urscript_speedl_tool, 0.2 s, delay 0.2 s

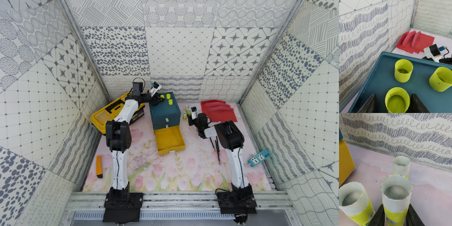R 164 860 684, -38 30 87, 91 -2 40, 24. L -54 667 682, 81 38 44, 49 -2 -87, 42. Camera 901, 0 77 63, 100 0 0

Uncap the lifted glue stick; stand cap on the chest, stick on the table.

speedl(in_tool([-0.019, 0.001, 0.006, 0.01, -0.01, 0.02]), a=5) # right
rq_move(255) # right
speedl(in_tool([0.010, 0.103, -0.102, 0.06, -0.21, -0.11]), a=5) # left
rq_move(132) # left
